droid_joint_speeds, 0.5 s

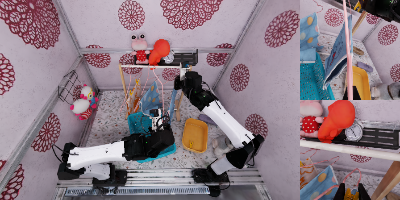R joints 30 91 98 -22 21 5, 442 -109 429, 96 14 -23, 15 -99 2, 19. L joints -80 74 75 -31 -50 -54, 182 -19 360, 85 -42 -31, -25 -85 46, 3. Camera -129 63 896, 64 0 -76, -1 -100 0

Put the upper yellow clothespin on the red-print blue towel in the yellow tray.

[-0.03, -0.08, -0.08, 0.01, -0.05, -0.01, 0.85, 0.00, 0.00, 0.00, 0.00, 0.00, 0.00, 1.00]
